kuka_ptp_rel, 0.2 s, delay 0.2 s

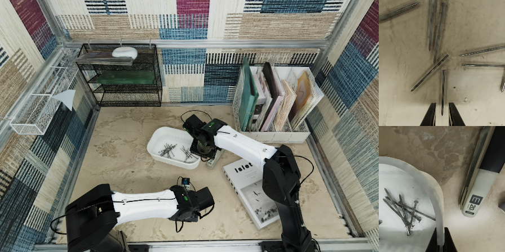R joints 43 122 107 -61 10 63, 363 -4 99, 27 4 -96, -34 -93 -13, 5. L joints -67 88 49 -44 -14 -61, 137 75 36, 23 -1 -97, -9 -100 -2, 16. Camera -112 62 886, 62 -2 -78, -2 -100 0

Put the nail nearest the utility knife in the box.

R: PTP_REL {A1 0.00, A2 0.00, A3 0.00, A4 0.00, A5 0.05, A6 0.00}
R: GRIP(0.0)
L: PTP_REL {A1 0.30, A2 0.74, A3 -0.99, A4 2.10, A5 0.34, A6 0.27}
L: GRIP(17.6)
